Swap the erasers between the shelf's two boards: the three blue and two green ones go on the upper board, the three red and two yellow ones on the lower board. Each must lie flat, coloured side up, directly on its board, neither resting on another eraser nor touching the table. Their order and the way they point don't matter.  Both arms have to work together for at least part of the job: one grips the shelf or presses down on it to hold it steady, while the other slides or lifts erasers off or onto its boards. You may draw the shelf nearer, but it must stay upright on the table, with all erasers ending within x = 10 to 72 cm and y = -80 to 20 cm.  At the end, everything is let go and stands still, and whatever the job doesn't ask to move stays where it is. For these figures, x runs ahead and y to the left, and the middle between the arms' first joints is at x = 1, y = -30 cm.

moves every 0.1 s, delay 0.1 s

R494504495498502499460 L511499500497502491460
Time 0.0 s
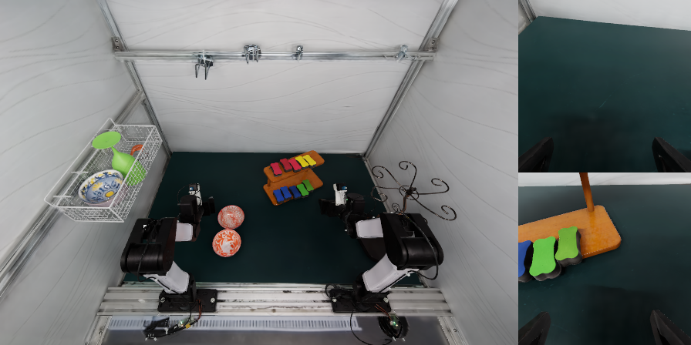C549 R576704387480550584598510517089 L430704386495549587599495509089

R489508490495504499460 L523497500495504482460
R477507488494503498479 L536486503493505470470
R468503489495502497500 L547471507494506461490
R463497491497501497500 L553458511496507456494
R462493494499501497500 L555456511496507454500
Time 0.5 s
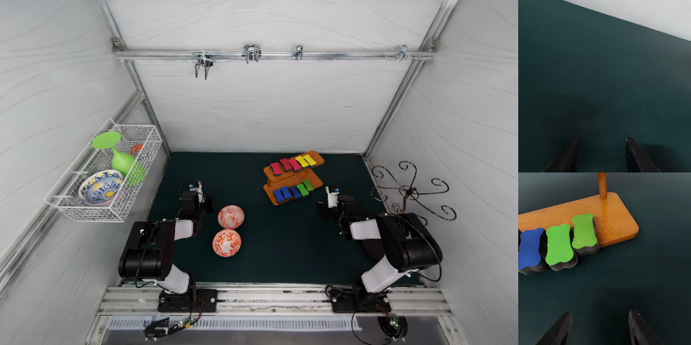C549 R567707383480555581598509518050 L439701387511554584595470506040

R463495495498501496500 L556457513497508454500
R463496496498501496500 L556456516499509454500
R463497495498501496500 L558456518501509454500
R463500493497501496500 L561458520501508455500
R463502492496501496500 L566460519502509455500
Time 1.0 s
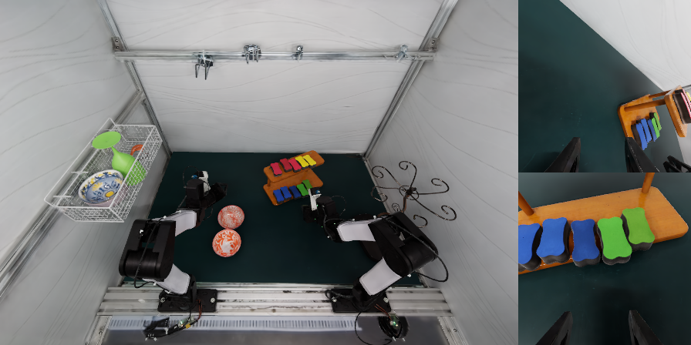C549 R549707379478558578597504524050 L460689392544541580567426502039

R462503492496501495500 L568458520504509454500
R464502492496501495500 L565461520504508454500
R464503491496501495500 L562463518503507455500
R470500493498499497500 L552465517504504460500
R473497496500497499500 L542466517505501465500
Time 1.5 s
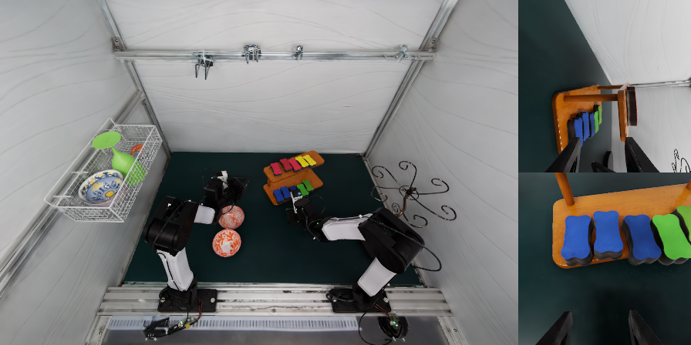C549 R530708375477563574596501529050 L489686398568516572518402504039

R485496499 L528477512504501478500
R492496502 L518489508503501488500
R496496503 L509491505503501494500
R497497503 L504491504503500496500
R497497503 L502489504504500497500
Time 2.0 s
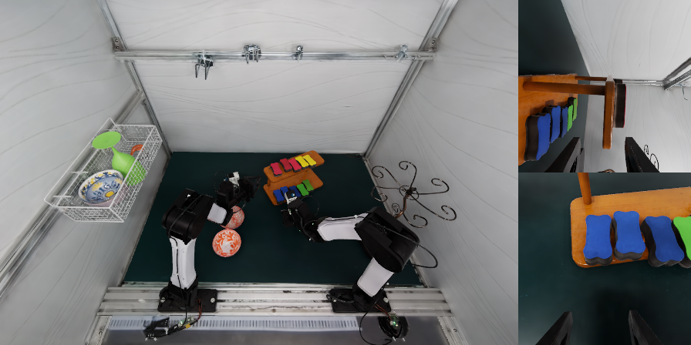C549 R527708374475563574595501532050 L498685400571506570503400506039

R497497503 L501488504504499498500
R497497502 L501488504504499498500
R498499501 L500489504504499498500
L500490504504499498500
L500493503503500499500
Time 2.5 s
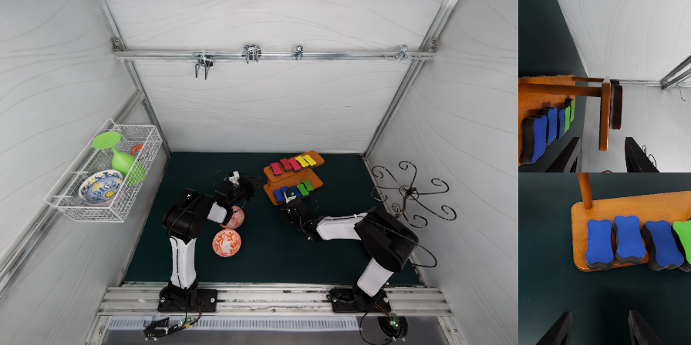C549 R526707375476562574595500531050 L498684400571504570502400504039

L500497501
hold
L501502499
L501503499
L500502500
L500502500
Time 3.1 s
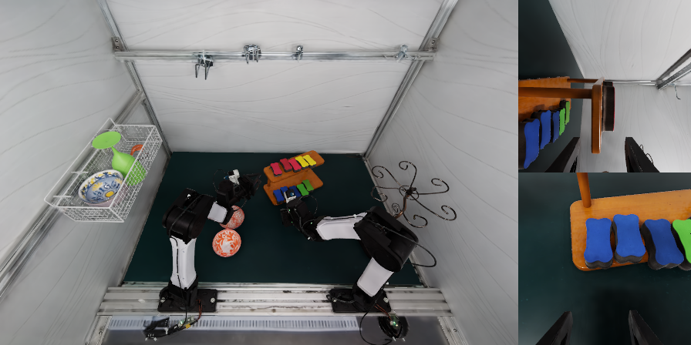C549 R527708375476563574595500531050 L498682401571502570501400502039

hold
hold
R494497508502498502500 L504500505502498500500
R489496516505496503500 L507500511504496501500
R488499520506496503500 L512503516504496502500
R490501520506496503500 L515504516503496503500
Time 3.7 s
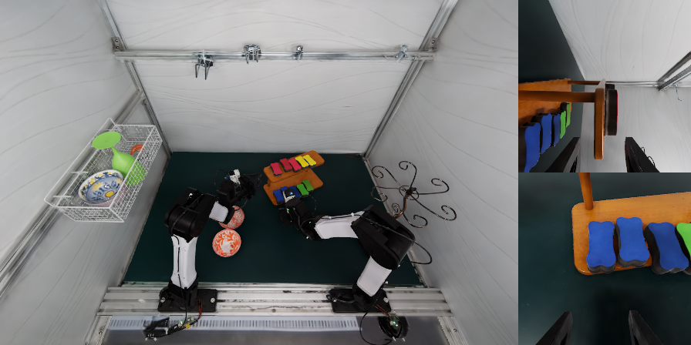C549 R525708376475562575595500532050 L500683403570502571501400501039

R492501520506496503500 L514506514501497503500
R492499521506496504500 L512509513499497503500
R495503517504498503500 L509510511498498503500
R499508512502500501500 L508511509497499503500
R501505507 L507509508498499503500
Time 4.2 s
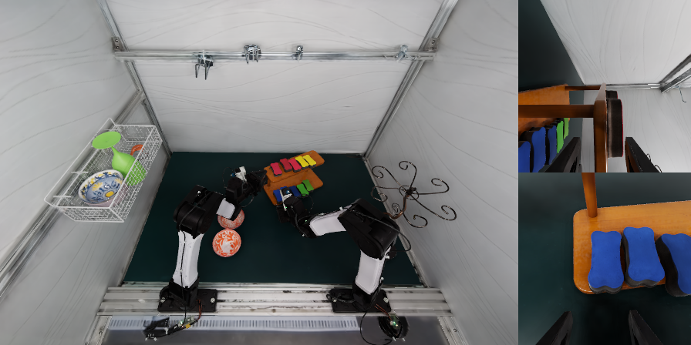C549 R522712382473559576594500533050 L505684408569500572502400498039

R502502505 L508507507498499502500
R502496505 L507507507
R502495505 L507507506498499502500
R502496505 L504507505
R502496505 L503506503
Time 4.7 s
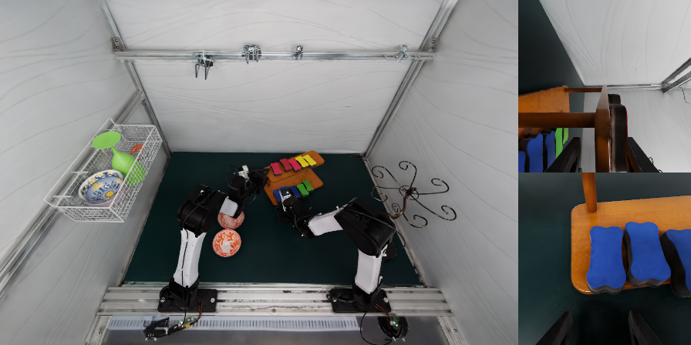C549 R522714382473560576594500533050 L508684411569501573503400498039

R501497504 L501506502498500502467
R500498502 L501506501498500502467
L501506501498500502485
L501506501499500503495
L501506501499500503495
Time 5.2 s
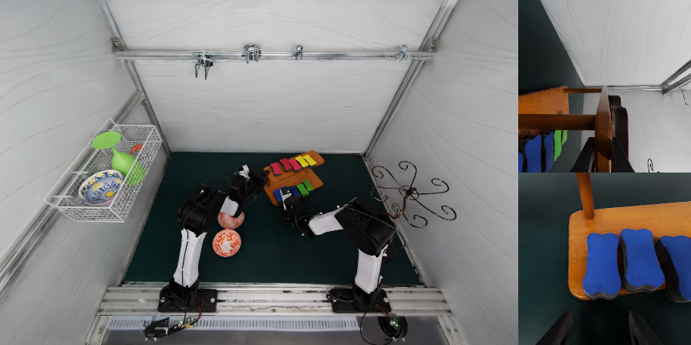C549 R523713384473558577594500533050 L508684411569501573502400499012

L501505501499500503495
L501505500
L500506500
L500506500
L500506500
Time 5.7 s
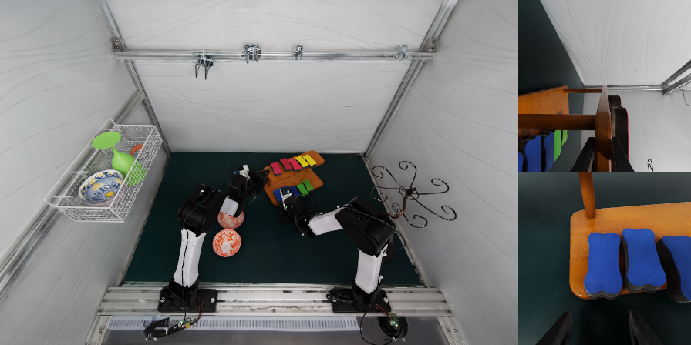C549 R522713383473558577594500533050 L509684411569501573502400499012

L500506500
L500506499
L500506499
L500506499
L500505499
L500505499
L500505499
L500505499
L500505499
R497500506500499500500 L500505499
R494498513501498501500 L500505499
R492499518 L500504499
R492499519 L500504499
R494500516501500500500 L500504500
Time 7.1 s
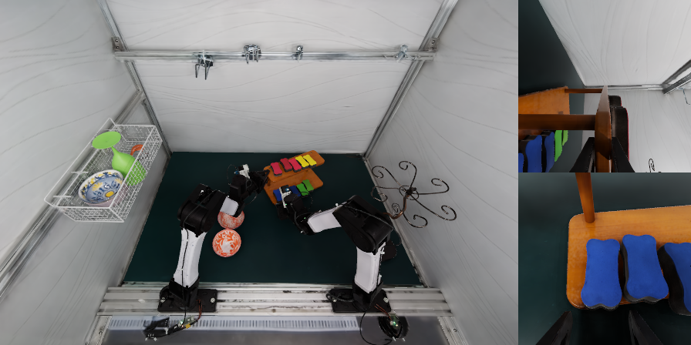C549 R522713387472558577594501534050 L509684411569501573503400499012

R496499514501501500500 L500504500
R497500509 L500504499
R499500505 L500503499
R500500503 L500504499
R500500502 L500504499
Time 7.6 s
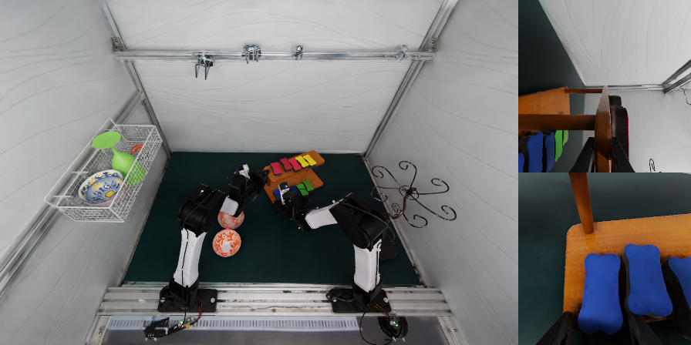C549 R520713391472557578594501533050 L509684411569501573503400498012

R500500502 L500504499
R499500502 L500503499
L500504499
L500504499
L500504499
L500504499
L500504499
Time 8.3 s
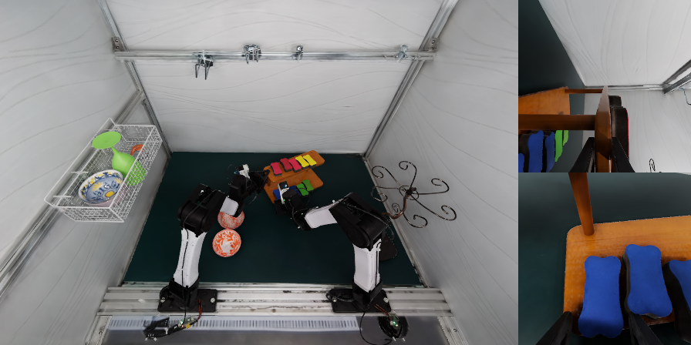C549 R520713391472557577594501533050 L509684411569501573503400498012

L500504499
L500503499
L500504499
R500500500500500500474 L500504499
R500500500500500500474 L500504499
R500500500500500500486 L500503499
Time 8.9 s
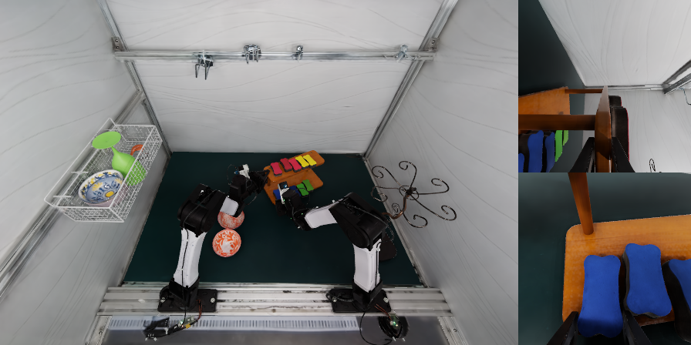C549 R520713391472557577594501533029 L509684411569501573503400498012

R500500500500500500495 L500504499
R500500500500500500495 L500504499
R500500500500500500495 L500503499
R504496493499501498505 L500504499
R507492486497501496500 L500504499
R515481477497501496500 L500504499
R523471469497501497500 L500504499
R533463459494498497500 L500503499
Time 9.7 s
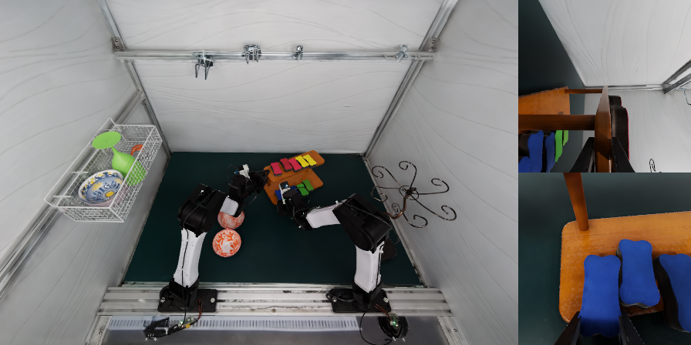C549 R524709388475560576595498532029 L509684411569501573503400498012

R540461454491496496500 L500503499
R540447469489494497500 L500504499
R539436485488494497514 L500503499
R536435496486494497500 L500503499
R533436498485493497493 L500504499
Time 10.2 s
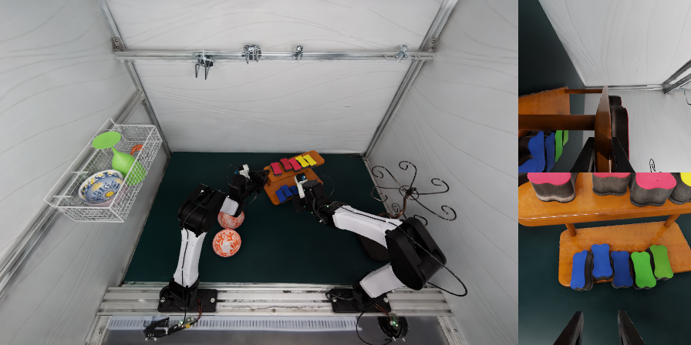C549 R538685382475563574595499532034 L509684411569501573503400498013

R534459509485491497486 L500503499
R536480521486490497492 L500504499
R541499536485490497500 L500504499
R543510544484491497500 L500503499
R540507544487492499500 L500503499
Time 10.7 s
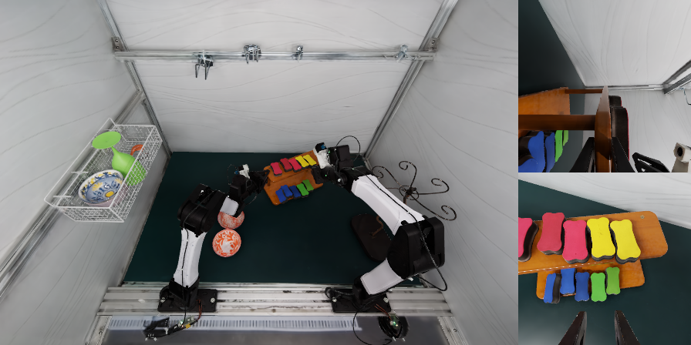C549 R556667399477570567594499533024 L509684411569501573503400498013

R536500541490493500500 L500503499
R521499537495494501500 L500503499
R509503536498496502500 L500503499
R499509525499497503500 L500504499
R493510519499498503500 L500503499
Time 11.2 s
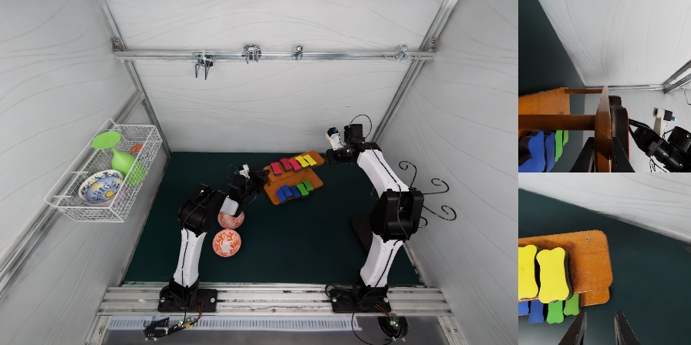C549 R572669421480575562595498533024 L509684411569501573503400498013

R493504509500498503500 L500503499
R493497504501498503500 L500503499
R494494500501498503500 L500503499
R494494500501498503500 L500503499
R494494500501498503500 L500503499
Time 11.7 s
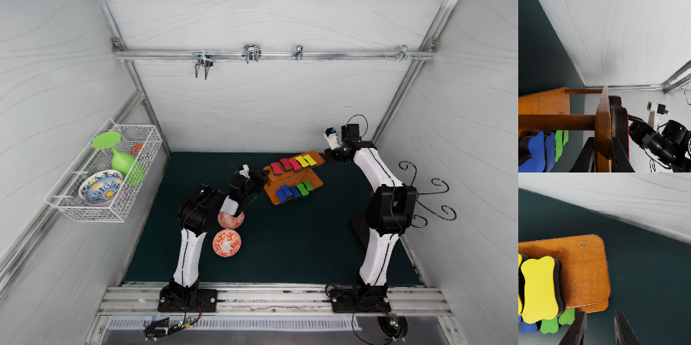C549 R572671424480576562595499533024 L509684411569501573503400498013

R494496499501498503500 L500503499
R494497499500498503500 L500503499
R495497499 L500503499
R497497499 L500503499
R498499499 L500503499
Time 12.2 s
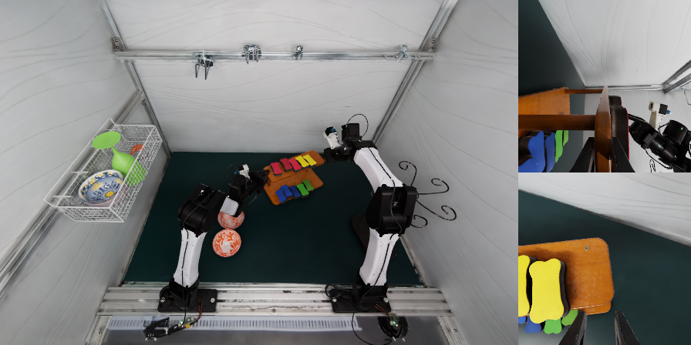C549 R571670424477575562594501534024 L509684411569501573504400498013

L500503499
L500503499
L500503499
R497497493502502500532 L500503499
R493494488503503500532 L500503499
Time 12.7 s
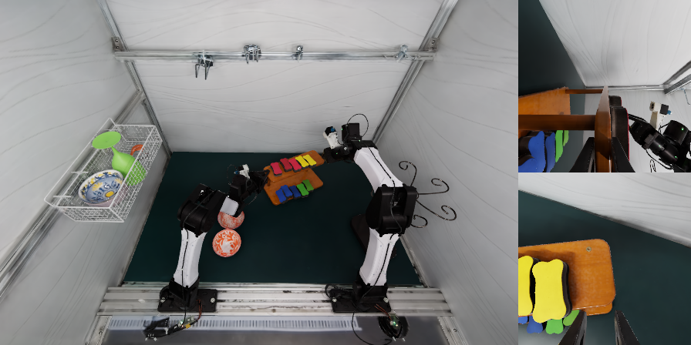C549 R571670424476575562594501535031 L509684411568502573504400499013

R488492471505504500517 L500503499
R483482459508505500500 L500503499
R472479450514507502500 L500503499
R463479450519509504500 L500503499
R456490450520509505500 L500503500
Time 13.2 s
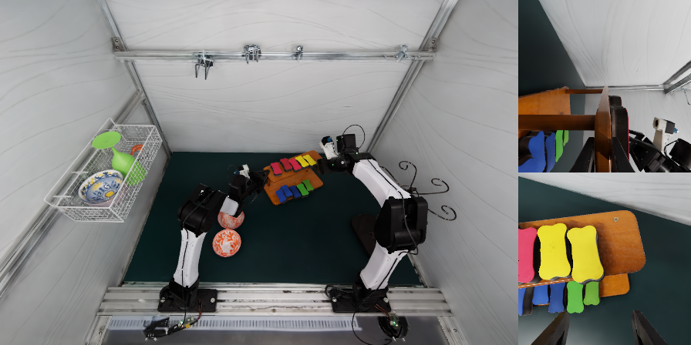C549 R562671407477574563595502533055 L509684411568502573504400499013

R454498453520510505500 L500503500
R460510465523510496500 L500503500
R465518474527511488500 L500502500
R471533484528510478500 L500502500
R476543489528510473500 L500503500
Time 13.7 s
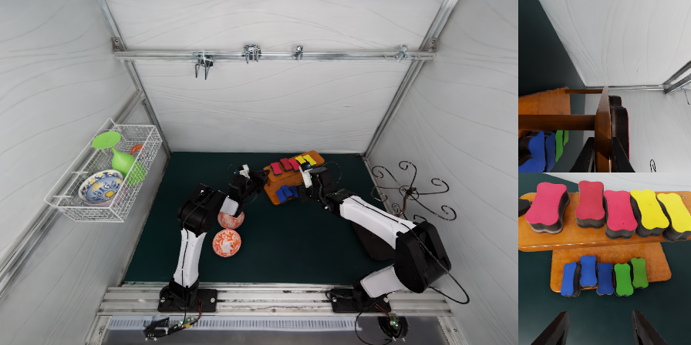C549 R539681384479563575594491534055 L509684411568502573504400499013

R481544496525508474500 L500502500
R484542498521507478500 L500502500
R487528511516504490500 L500502500
R485519522512502500500 L500502500
R495516519506503502500 L500502500
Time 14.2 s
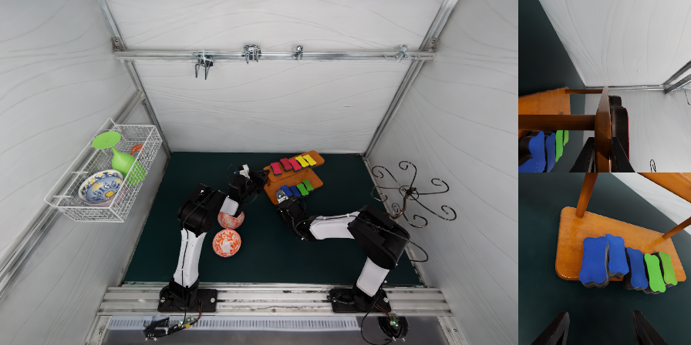C549 R527705379493554584585459533055 L509684411568502573504400499013

R502516513503504500500 L500502500
R505506509503504500500 L500502500
R505500507503503501500 L500502500
R504496506503503501500 L500502500
R504495506503503501500 L500502500
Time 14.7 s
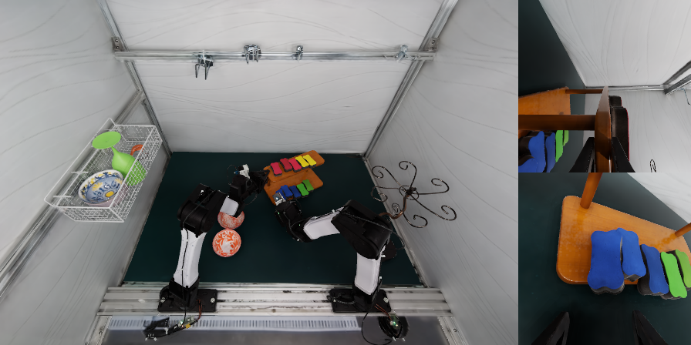C549 R526712381494554584585458532055 L509684411568502573504400499013

R504495506503503501500 L500502500
R504495505503503501500 L500502499
R504496504503503500500
R503497503502502500500
R503499502 L500502499
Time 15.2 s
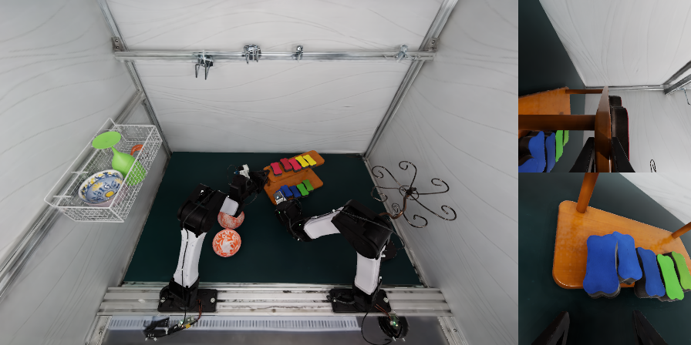C549 R526711382495552585586459531055 L509684411568502573504400499013

R503500501 L500502499
R502501500 L500502499
L500502500
R501502499 L500502499
hold
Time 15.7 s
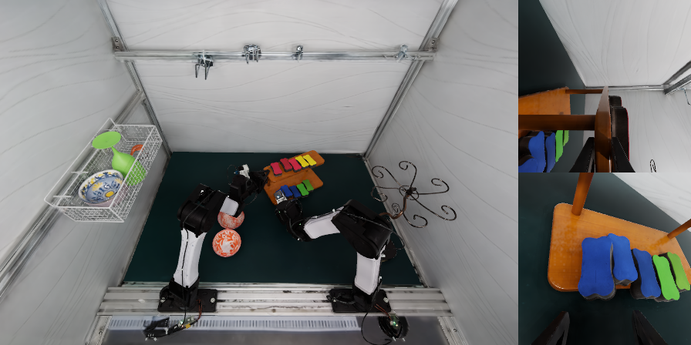C549 R527710383496551586586458529055 L509684411568502573504400499013

L500502500
hold
R498505504497499497495
R495509509495497495495 L500502500
R493508515495497495500
R492506516496497496500 L500502500
R492502514498498499500 L500502500
R493499512500499501500
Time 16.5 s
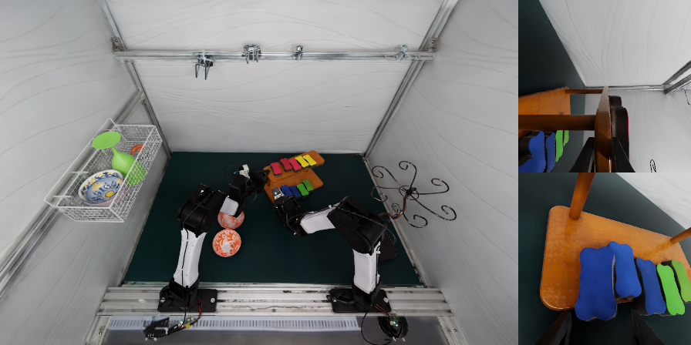C549 R525711388498552585585456529051 L509684411568502573504400499013

R495500506
R496500503 L500502500
R496500501
R496500501
R496500501
R496500501
R496500501
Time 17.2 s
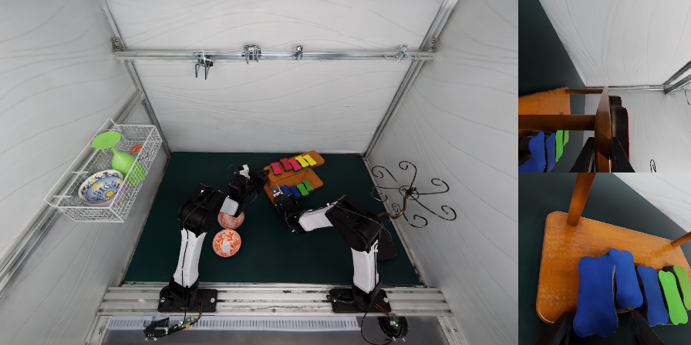C549 R524711390498552585586457529051 L509684411568502573504400499013

R497500500
L500502499
hold
L500502500
L500502499
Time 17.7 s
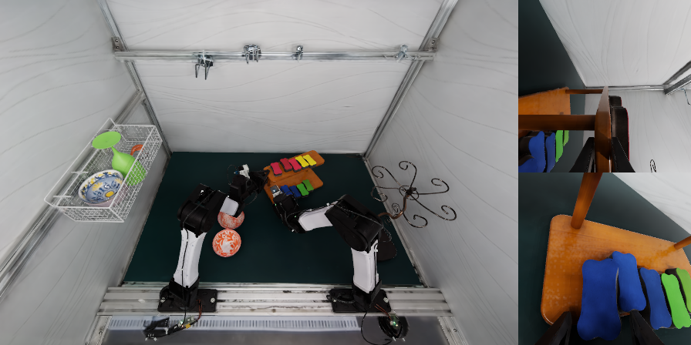C549 R523711391496552585585457530051 L509684411568502573504400499013

hold
R501500500500500500473
R501500500500500500473
R501500500500500500486 L500502500
R501500500500500500494
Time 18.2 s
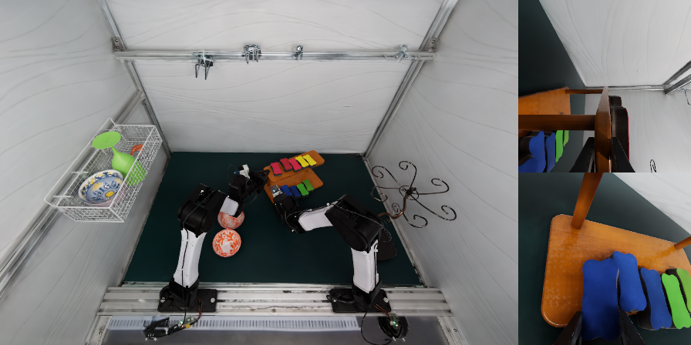C549 R523711391496552585585457530030 L509684411568502573504400499013

R501500500500500500494 L500502499
R500500500500500500494
R502494494498501499504
R504489489497501498500
R506482481493500508500
R510475476489500518500
R508471469485499532500 L500502499
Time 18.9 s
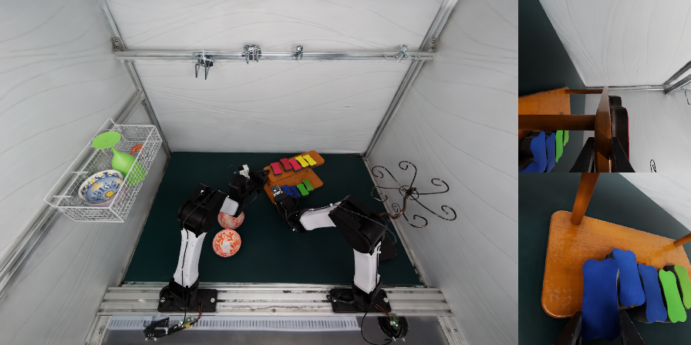C549 R524709388495555583586460532030 L509684411568502573504400499013

R507472466481498542500 L500502499
R510475476487499533500 L500502499
R511478486494499521500
R504487492498499511500 L500502500
R501496493498499505500 L500502499
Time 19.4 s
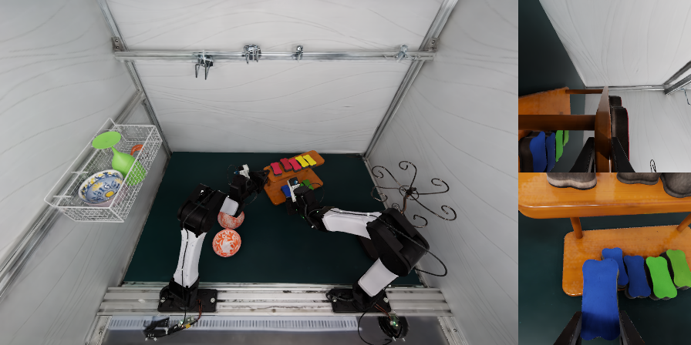C549 R530695383475558578594497533030 L509684411568502573504400499013

R499500493498499503500 L500502500
R500499493
R500499494 L500502499
R500499494
R501498495
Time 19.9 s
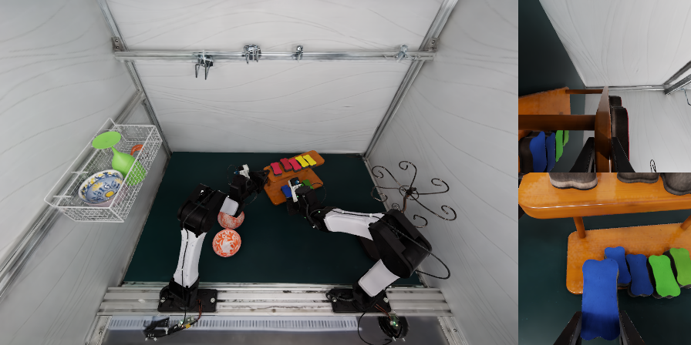C549 R530695382473558576594500534030 L509684411568502573504400499013

R501497497
R500498499
hold
hold
hold
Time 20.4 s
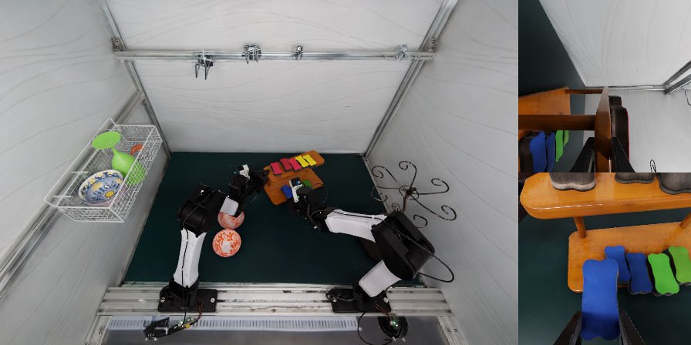C549 R530695381472558576594501534030 L509684411568502573504400499013

L500502499
R503496498498498498500
R506492497496496496500
R515479496493495494500
R522466498491495494500
R528447503491496495500
R531439502491495495500
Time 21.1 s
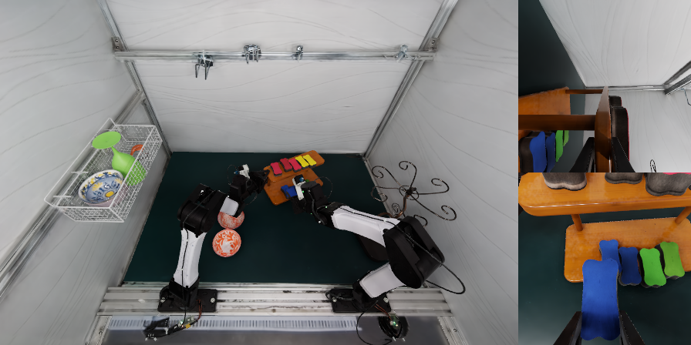C549 R535689380472564571593500536030 L509684411568502573504400499013

R532448510491494494500
R532462517490493494500
R534481532490492495500
R535495545489492495500
R537505551488492495500
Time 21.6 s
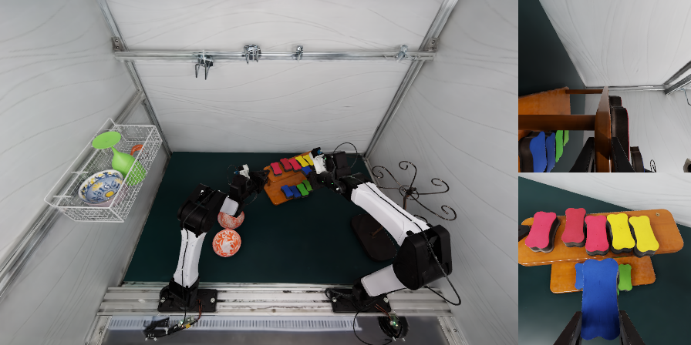C549 R551666392474568569593500536030 L509684411568502573504400499013

R537505552488492496500
R532500548491493497500
R529498544493494498500 L500502499
R517504539496495499500
R508510537498497499500
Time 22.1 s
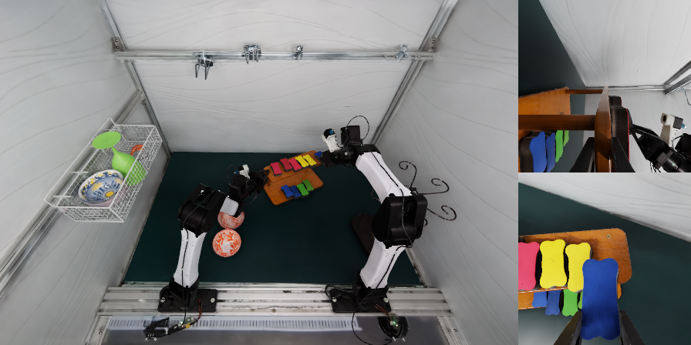C549 R567664416476574562593500536030 L509684411568502573504400499013

R500515527499498500500
R498514521499500500500
R498508512 L500502500
R498501510
R498499508
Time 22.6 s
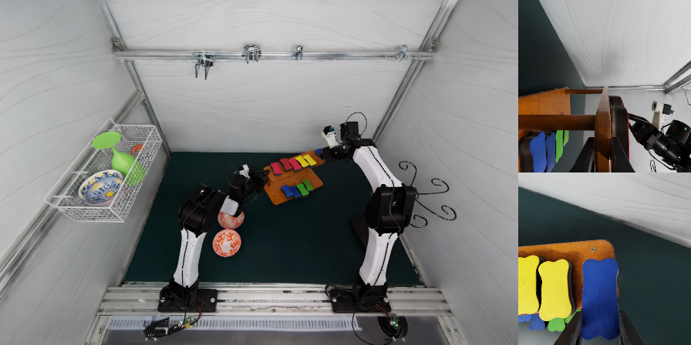C549 R569669423476576561593500536030 L509684411568502573504400499013

R498500508
R498500507
R498502505
R499503504
R499502503 L500502500
